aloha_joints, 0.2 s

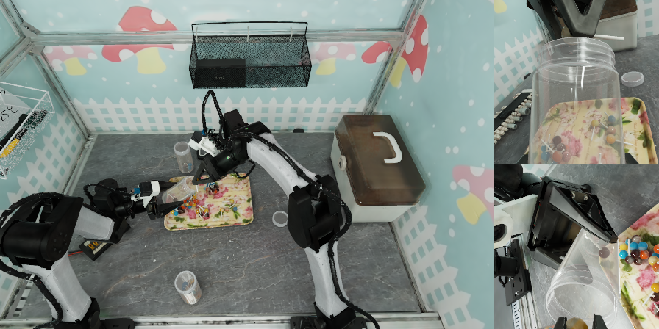R joints 30 123 115 -61 -51 -10, 352 46 206, -18 79 -59, 69 -33 -65, 13. L joints -6 107 33 68 66 21, 348 118 140, 32 -95 -5, -92 -30 -27, 55. Camera -123 -80 864, 63 -2 -78, -2 -100 1
[-0.101, 1.870, 0.572, 1.189, 1.151, 0.370, 0.59, 0.529, 2.139, 2.004, -1.063, -0.892, -0.179, 0.14]

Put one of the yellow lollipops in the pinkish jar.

[-0.101, 1.870, 0.572, 1.189, 1.151, 0.370, 0.16, 0.544, 2.153, 2.032, -1.070, -0.884, -0.183, 0.09]
